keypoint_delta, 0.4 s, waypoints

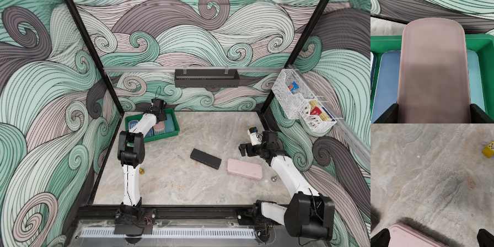R 359 747 456, -12 75 65, 98 1 18, 94. L -199 758 702, -19 73 66, 96 1 26, 74. Camera 895, 0 76 65, 100 1 0

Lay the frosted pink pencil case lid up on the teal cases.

R500500500495500499504500501 L486524539461499490539501510
